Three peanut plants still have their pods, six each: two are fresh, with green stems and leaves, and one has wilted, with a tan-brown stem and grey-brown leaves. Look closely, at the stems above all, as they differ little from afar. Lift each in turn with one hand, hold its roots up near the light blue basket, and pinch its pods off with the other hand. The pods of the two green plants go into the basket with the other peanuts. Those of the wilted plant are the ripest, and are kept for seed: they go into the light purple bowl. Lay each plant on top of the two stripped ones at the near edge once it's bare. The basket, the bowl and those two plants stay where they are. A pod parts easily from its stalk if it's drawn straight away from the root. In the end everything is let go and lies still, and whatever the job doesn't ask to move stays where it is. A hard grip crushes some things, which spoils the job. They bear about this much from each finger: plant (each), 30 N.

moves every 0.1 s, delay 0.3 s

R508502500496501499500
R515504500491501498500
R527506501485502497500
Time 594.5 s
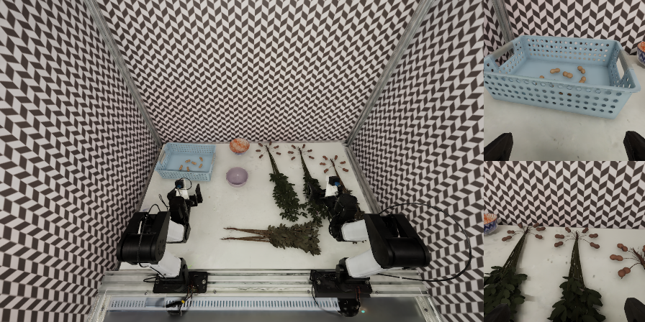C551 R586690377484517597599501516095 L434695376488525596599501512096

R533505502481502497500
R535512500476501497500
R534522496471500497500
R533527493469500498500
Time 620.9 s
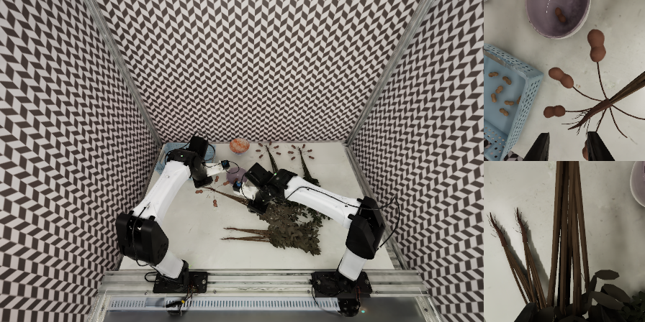C551 R510686345468594514537499593051 L461675369506594533532530410033

L491503492508508501500
L492502494507506501500
L493500496507505501500
L494499496507504500500
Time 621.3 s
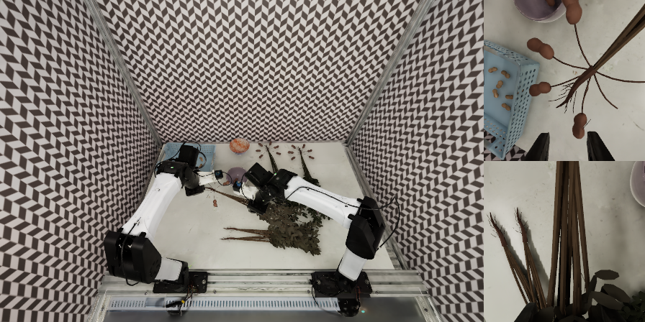C551 R510686345468594514537499593051 L456676364506593537523535409033

L494499495507504500500
L493500495506503500500
L494499496506503500500
L496498498505502500500
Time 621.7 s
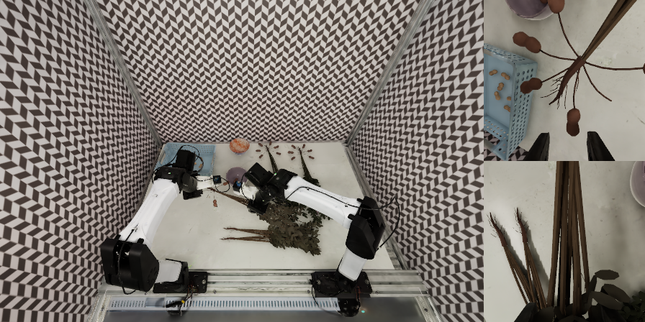C551 R510686345468594514537499593051 L454678362507592539517538409033

L497497499504501499500
L498496500504500499500
L498496499504499499500
L498497499504499499500
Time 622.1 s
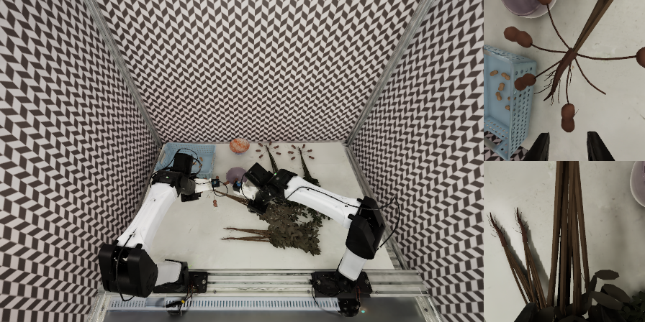C551 R510686345468594514537499593051 L453679360507591541514540409033

L498497499504499499500
L498497499503499499500
L498498501
hold
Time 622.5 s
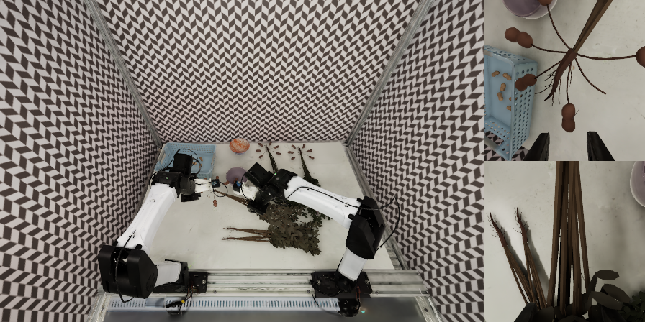C551 R510686345468594514537499593051 L453679360508591542513541410033

hold
hold
hold
hold
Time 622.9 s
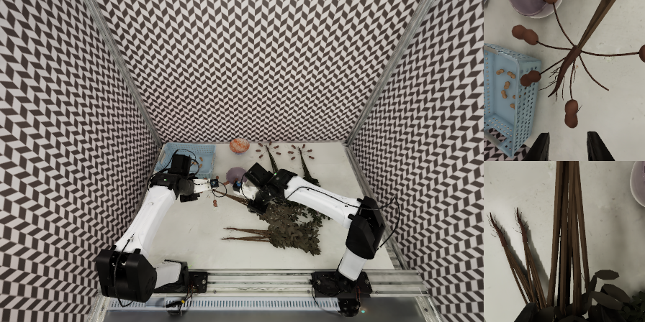C551 R510686345468594514537499593051 L452678360508589544514543411033

L501512504
L501523508
L501529511
L502527514
L502516513501500500495
L501507510502500500495
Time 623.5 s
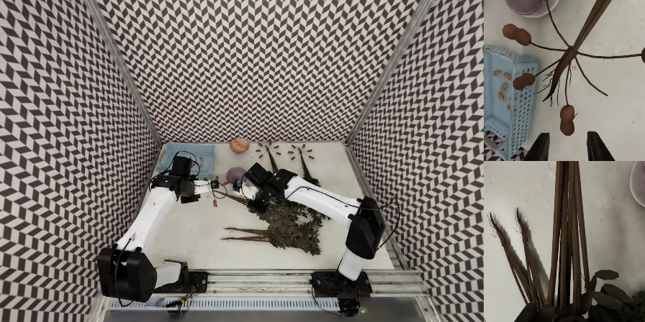C551 R510686345468594514537499593051 L453682361508590544514542410033

L501502507
L501502504
L500503502
L500503501
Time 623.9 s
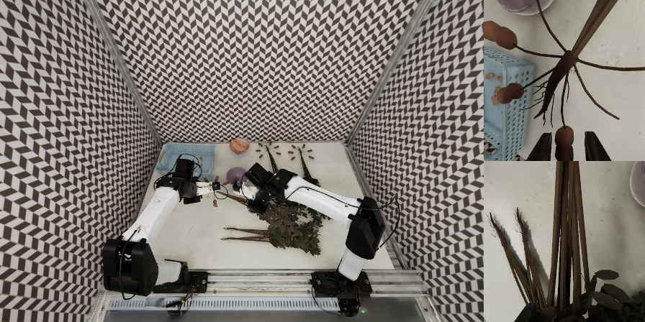C551 R510686345468594514537499593051 L453687363508589544514543411029

L500504501499500500495
L500503500499500500495
L500502500499500500492
L500501500499500500492
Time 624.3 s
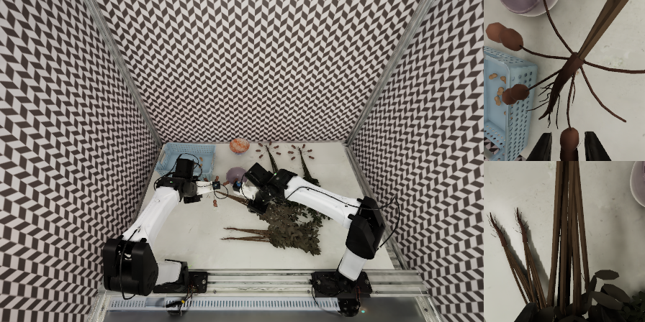C551 R510686345468594514537499593051 L453687364508589545514543411028

L500500500500500500492
L500499500500500500492
L500499500500500500493
L499499500500500500495
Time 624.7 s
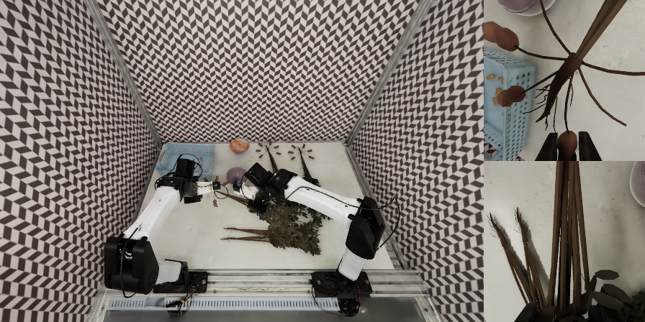C551 R510686345468594514537499593051 L453687364508589544514543411017

hold
hold
L494498499500500500506
L489498498
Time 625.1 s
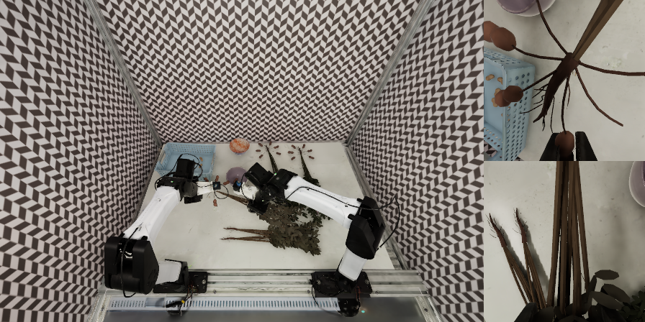C551 R510686345468594514538499593051 L453688364508589544514542411013

L483498497
L479498496
R502502499 L475497495
R502501499 L476497493
L488485508498499499500
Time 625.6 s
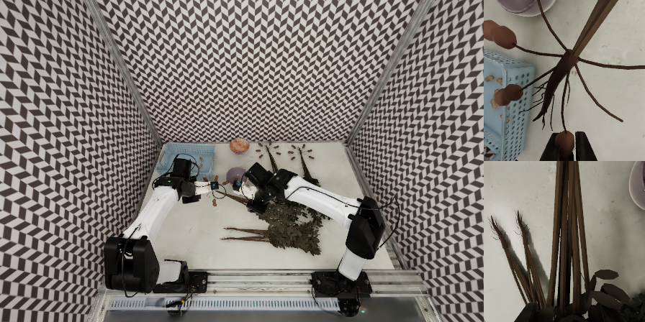C551 R510686345467593514537499593051 L451688364511589543515542410013

L498473523495497495500
L511467535494496494500
L519470536493495493500
L524479524491494493500
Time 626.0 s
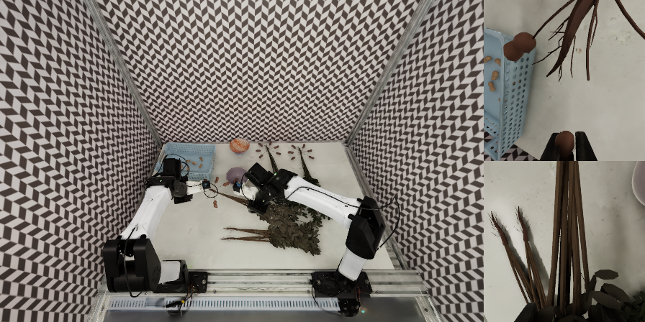C551 R510686345468594513536499593051 L443686365507590543518541410013

L530487519490494494500
L532491519490493494500
L532494519490492495500
L533500519490491496500
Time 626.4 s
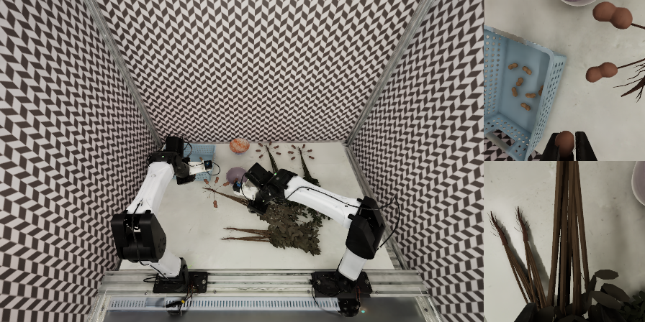C551 R510686345468594513537499593051 L447676380510591540523537410013

L534506518490491497500
L534510516491491498500
L534514515492491498500
L533517515492491499500
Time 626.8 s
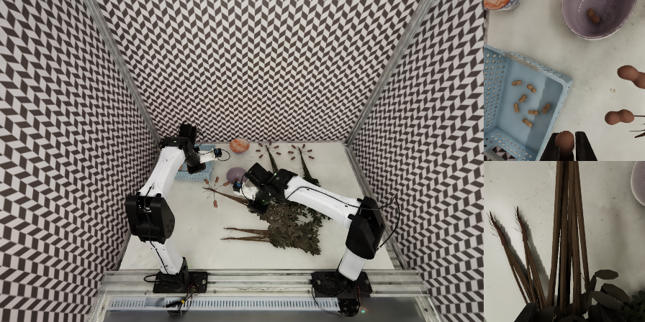C551 R510686345468594514537499593051 L457674389513593535529530409013

L532518514493491499500
L533521513494491499500
L533524510494491499500
L533524510494491500500
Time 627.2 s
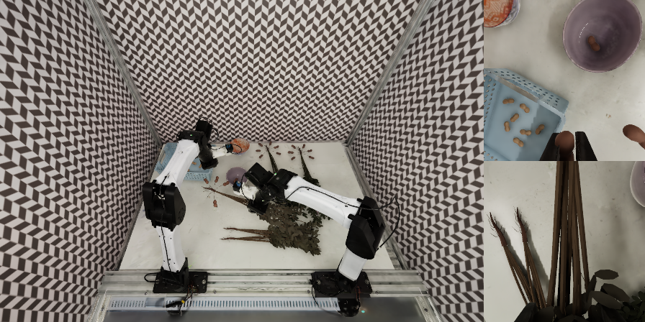C551 R510686345468594514537499593051 L469679395514595529535523409013

L532526510495492500500
L531529508495492500500
L529531505495492500500
L527534504497492499500
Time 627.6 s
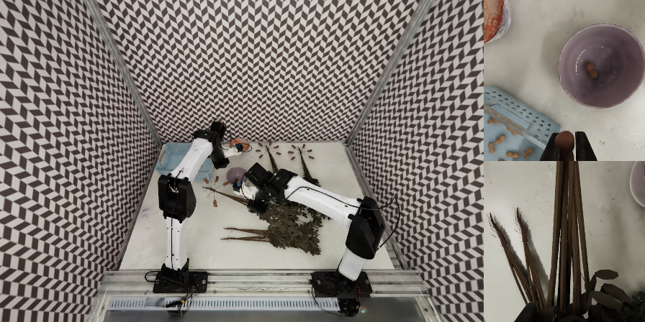C551 R510686345468594514537499593051 L479687400514596524540517410013

L524536502499493499500
L521538499499493499500
L515543495500494498500
L510545493501494497500
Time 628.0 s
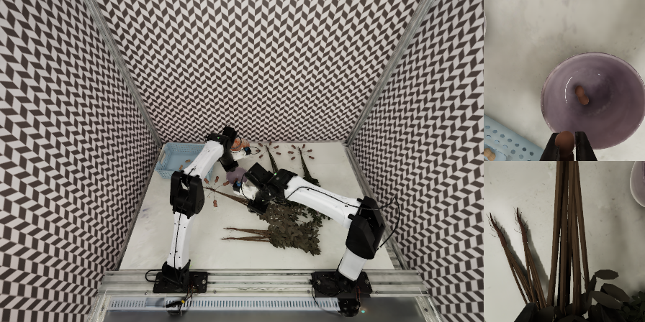C551 R510686345468594514537499593051 L488697400514597519545511412013

L506536494502496497500
L507511502504497496500
L510491510507498496500
L508492505504499497514
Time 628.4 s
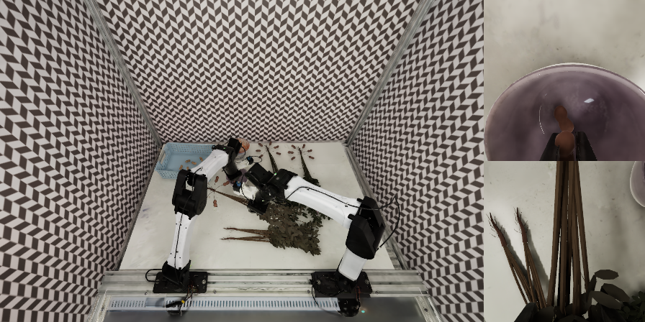C551 R510686345468594514537499593051 L490713396513598515549506413013

L506493501503499498514
L505494499502499499510
L505494498
L505492499
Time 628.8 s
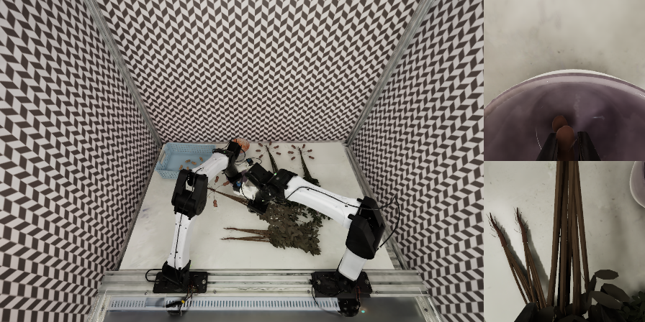C551 R510686345468594514537499593051 L491715398515597519551509415022

L504491499
L505478501499497499500
L506467502497493500500
L507451500496492499500
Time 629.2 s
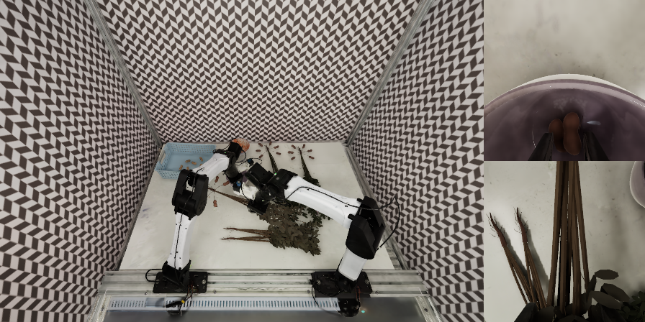C551 R510686345468594514537499593051 L492715397515597519552509415026

L506445494494492499500
L495453477492494499507
L487458466491496498507
L478463456492499497500
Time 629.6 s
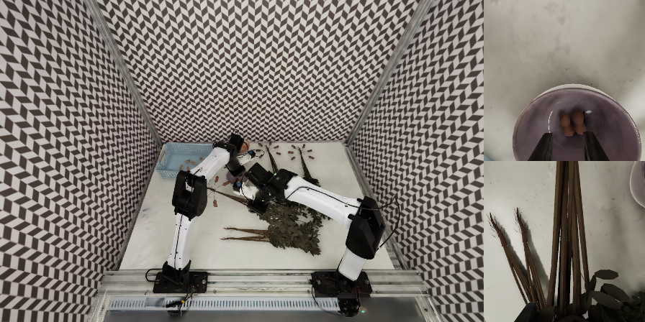C551 R510686345468594514537499593051 L495701400518596523556510418026

L474458455495500495500
L472465457497501494500
L473476465498502494500
L477489471497503495500
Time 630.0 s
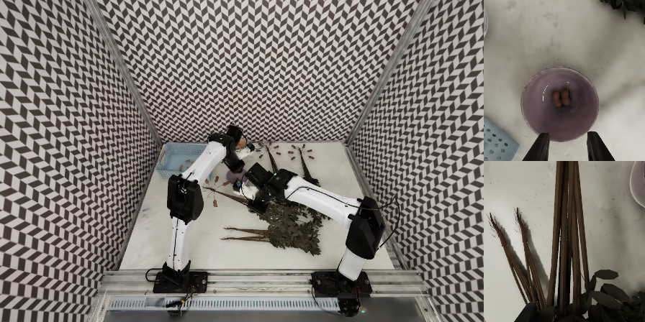C551 R510686345468594514537499593051 L494685392520596521559505420033

L485499481497504496500
L488506485497504497500
L490509488498504497500
L490509490499504497500
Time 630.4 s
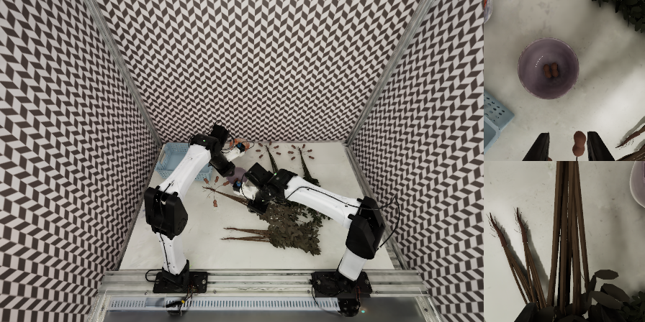C551 R510686345468594514537499593051 L486675380526594521560501420033

L492506494501504497500
L493504497501503497500
L494504497501503497500
L494504497501503497500
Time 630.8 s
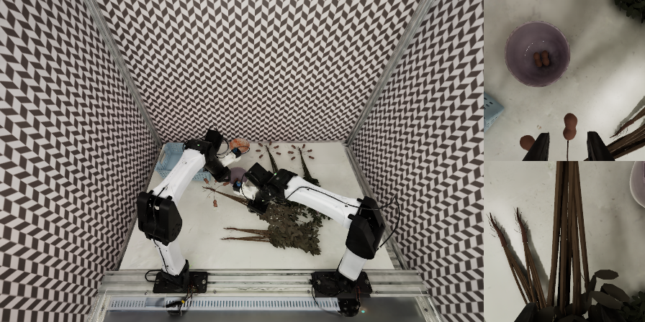C551 R510686345468594514537499593051 L482677375529594518559497419033

L494505497501503498500
L495504498501503498500
L497503500
L498502502
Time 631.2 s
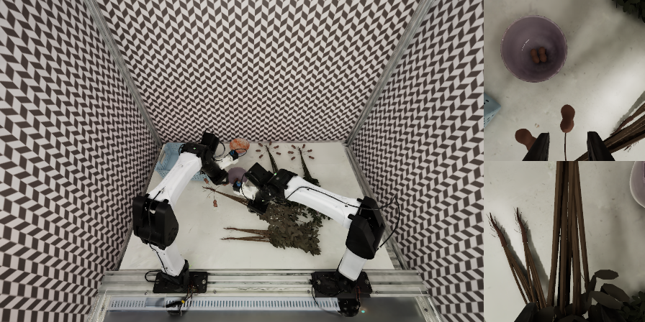C551 R510686345468594514537499593051 L480678373531593518558496418033

L498502503
L498502503
L498502502
L498503502
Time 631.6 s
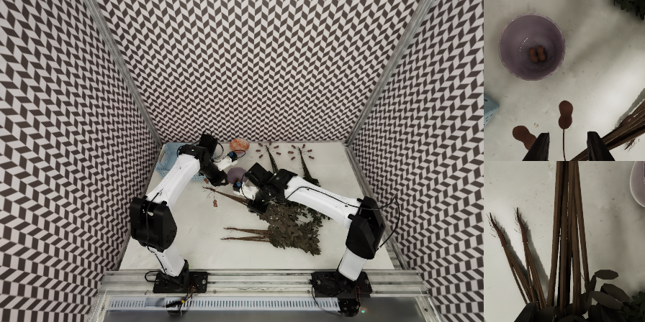C551 R510686345468594514537499593051 L480678372532593518557496418033

L500503501
L500503501
L500503500
L500503500
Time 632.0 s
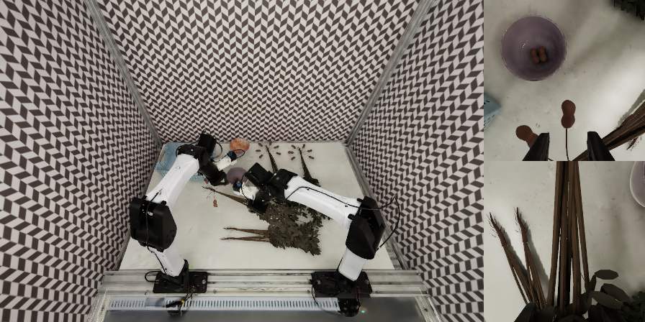C551 R510686345468594514537499593051 L479678372533592518556497417033

L500503500
L500503500
L500503500
L500503500
L500503500
L504514502
L509526504
L511531506
L512527508
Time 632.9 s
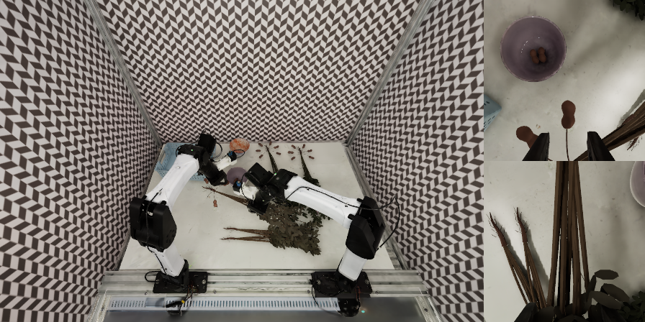C551 R510686345468594514537499593051 L479678372534592518555497417033

L511513508502499499495
L508503507503499499495
L505498505
L504499502
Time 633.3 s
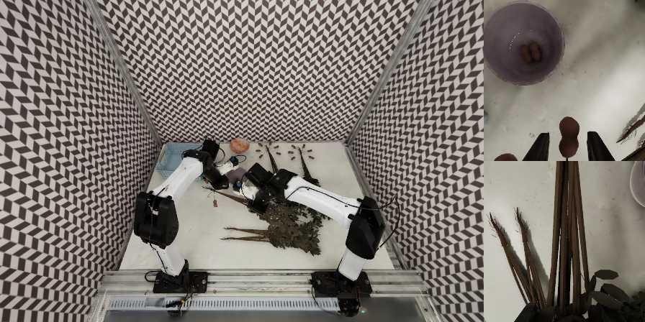C551 R510686345468594514537499593051 L481688373533593515555494417032

L503499501
L503499500
L502499500500499501495
L501500500500499501495
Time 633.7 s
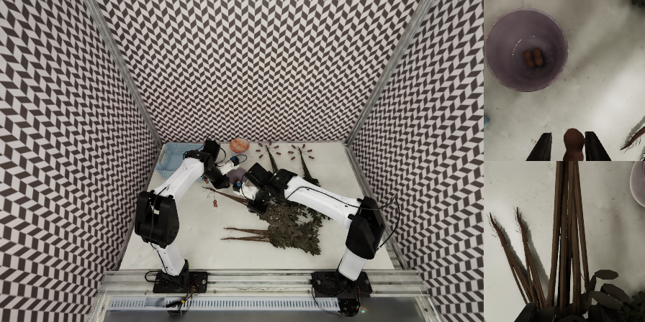C551 R510686345468594514537499593051 L482688374534592517556495417029

L500500500500500501492
L499499501501500501492
L499499501501500501492
L498499501501500501492
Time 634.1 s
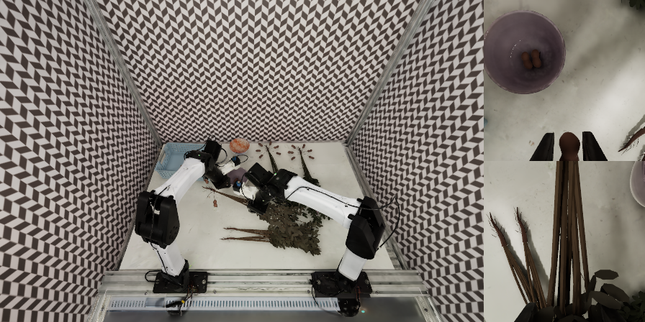C551 R510686345468594514537499593051 L483688374534592517556495417023

L497500502501499501493
L497500502
L497500502
L498499501
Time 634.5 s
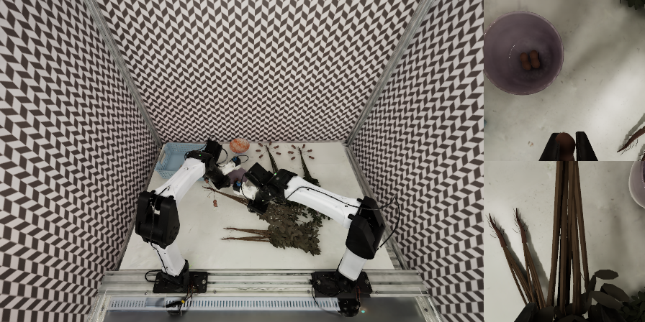C551 R510686345468594514537499593051 L483688374534592517555495417014

L503499504500500500506
L508498506
L512498510
L517497513
L520496514
R498500497 L522495514
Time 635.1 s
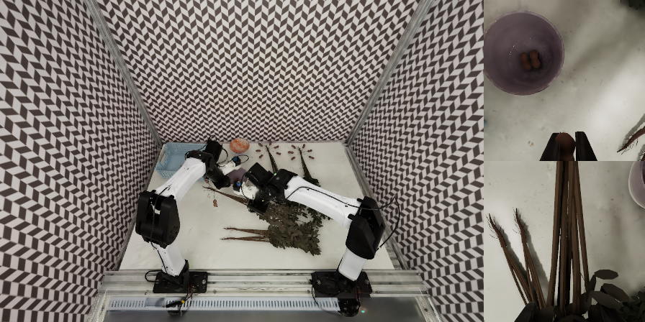C551 R510686346468594514538499593051 L484688374533593517556495417013

R497500497 L524500524501497500500
R498500499 L524507531500494502500
L519509527499493502500
L513518525497492503500
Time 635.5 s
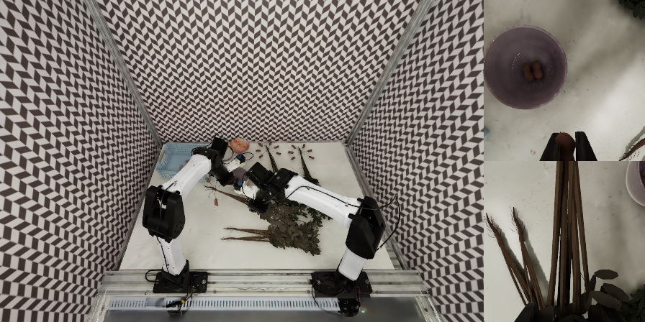C551 R511686346468594514538499592051 L488689378532593517556496417013

L508522525497490504500
L507520525498491504500
L504528520497490504500
L501533516497489503500
